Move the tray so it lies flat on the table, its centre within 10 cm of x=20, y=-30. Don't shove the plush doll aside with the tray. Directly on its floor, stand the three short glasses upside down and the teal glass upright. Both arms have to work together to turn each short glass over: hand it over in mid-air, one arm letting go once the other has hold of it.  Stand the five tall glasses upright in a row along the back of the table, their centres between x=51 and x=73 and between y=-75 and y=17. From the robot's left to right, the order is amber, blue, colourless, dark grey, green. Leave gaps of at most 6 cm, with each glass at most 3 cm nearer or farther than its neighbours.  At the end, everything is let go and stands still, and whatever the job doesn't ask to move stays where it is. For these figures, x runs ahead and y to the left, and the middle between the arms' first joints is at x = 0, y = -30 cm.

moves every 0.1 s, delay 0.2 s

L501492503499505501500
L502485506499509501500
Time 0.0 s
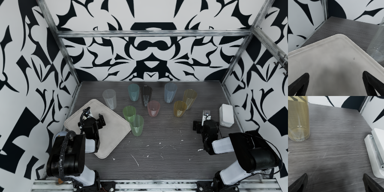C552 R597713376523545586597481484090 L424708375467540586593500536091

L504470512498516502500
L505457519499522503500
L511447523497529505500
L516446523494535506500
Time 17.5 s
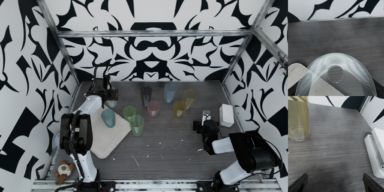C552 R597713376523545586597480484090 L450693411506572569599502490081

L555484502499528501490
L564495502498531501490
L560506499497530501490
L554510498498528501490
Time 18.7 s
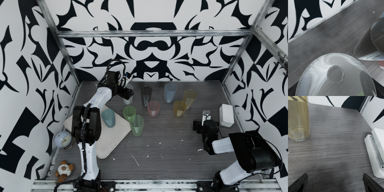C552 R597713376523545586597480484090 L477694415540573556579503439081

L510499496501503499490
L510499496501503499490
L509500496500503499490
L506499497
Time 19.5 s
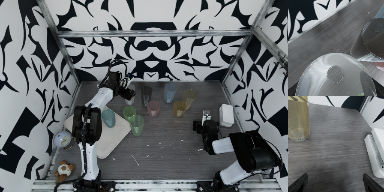C552 R597713376523545586597480484090 L480694414543572554577502436081

L499498500
L499498500
L499498500
L499498500
L499498500
L499498500
L499498500
L498503500
L498507501500500499490
L498512501499500498490
L499514502
L500514503
L499515503
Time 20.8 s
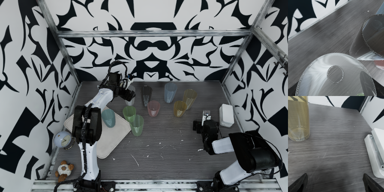C552 R597713376523545586597480484090 L480696413544572554577501436081

L498512503
L498511503
L498510503499499499514
L498510503499499499510
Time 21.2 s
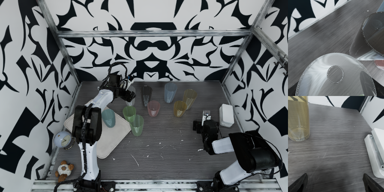C552 R597713376523545586597480484090 L481697413545571554576501435081

L498511503499499499509
L497512501
L494506497497499500500
L492498493497499500500
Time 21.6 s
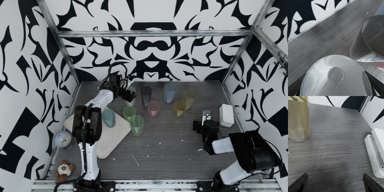C552 R597713376523545586597480484090 L481697414545570555576502435089

L489485488
L487475482
L496459485501498500500
L507445491506497499500
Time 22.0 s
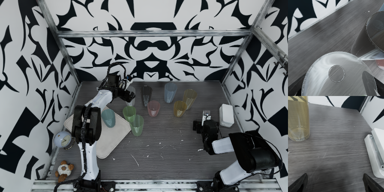C552 R597713376523545586597480484090 L479698413545571554577500436090

L527443501510496498500
L540446510512494497500
L560452514515493496500
L570455516517491494500
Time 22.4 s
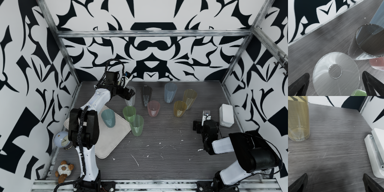C552 R597713376523545586597480484090 L481687412545568558578501437090

L574466514516489493500
L576474513515487492500
L571490507512486492500
L565498502509486492500
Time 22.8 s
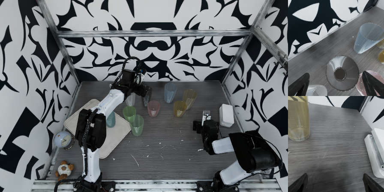C552 R597713376523545586597480484090 L505678412548558566579506439090

L555502499507487492500
L547503498507488492500
L538503501506489493500
L533503502506490494500
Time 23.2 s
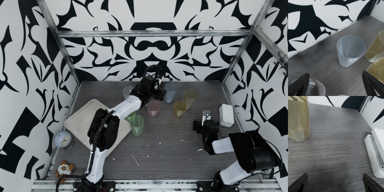C552 R597713376523545586597480484090 L529683409547552572582504443090

L525503507505491495500
L520502512505492496500
L512496512505494497500
L506490510505495497500
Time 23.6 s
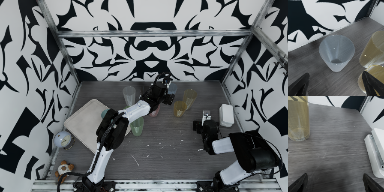C552 R597713376523545586597480484090 L540689408545549574585502447090

L503487506504496498500
L503486505504496498500
L503487504504496498500
L503488504503496498500
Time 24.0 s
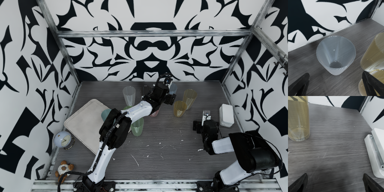C552 R597713376523545586597480484090 L541691410544548576586502449090

L503490502503497499500
L503495501
hold
L500503500
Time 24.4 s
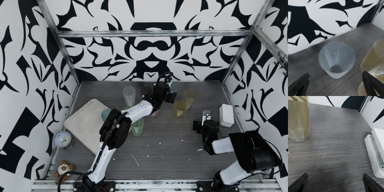C552 R597713376523545586597480484090 L542687411543545579587502451090

L499502500
hold
hold
hold
